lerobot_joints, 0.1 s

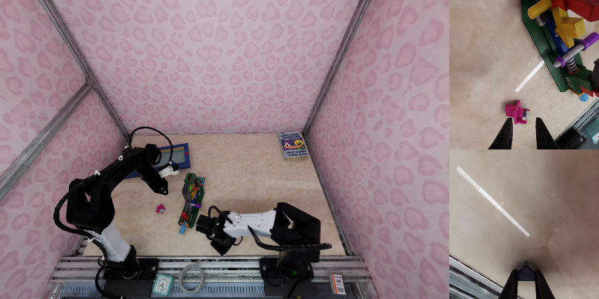R joints 70 93 49 -46 0 21, 87 -67 15, -1 0 -100, 75 -66 0, 19. L joints -9 102 78 -71 16 36, 292 212 103, -15 -26 -95, -68 -68 29, 26. Camera -114 -80 884, 64 1 -77, 0 -100 -2
{"right_j1.pos": 69.8, "right_j2.pos": 93.4, "right_j3.pos": 48.9, "right_j4.pos": -45.5, "right_j5.pos": 0.1, "right_j6.pos": 21.3, "right_grip.pos": 20, "left_j1.pos": -8.9, "left_j2.pos": 102.1, "left_j3.pos": 78.3, "left_j4.pos": -71.3, "left_j5.pos": 16.1, "left_j6.pos": 36.5, "left_grip.pos": 27}

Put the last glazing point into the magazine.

{"right_j1.pos": 69.8, "right_j2.pos": 92.6, "right_j3.pos": 49.8, "right_j4.pos": -47.2, "right_j5.pos": 0.3, "right_j6.pos": 21.3, "right_grip.pos": 0, "left_j1.pos": -8.9, "left_j2.pos": 102.1, "left_j3.pos": 78.3, "left_j4.pos": -71.3, "left_j5.pos": 16.1, "left_j6.pos": 36.5, "left_grip.pos": 26}
